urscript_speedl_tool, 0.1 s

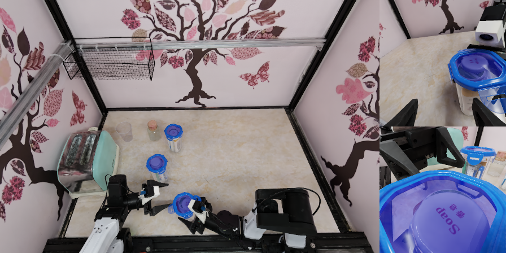R -24 791 245, -87 20 45, 46 -2 89, 76. L -96 742 283, 94 21 26, 22 18 -96, 72. Camera 875, -1 77 64, 100 1 0

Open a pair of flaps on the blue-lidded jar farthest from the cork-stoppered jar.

speedl(in_tool([0.004, -0.039, -0.003, -0.47, 0.03, 0.08]), a=5) # right
rq_move(77) # right
speedl(in_tool([0.000, 0.000, 0.000, 0.00, 0.00, 0.00]), a=5) # left
rq_move(55) # left
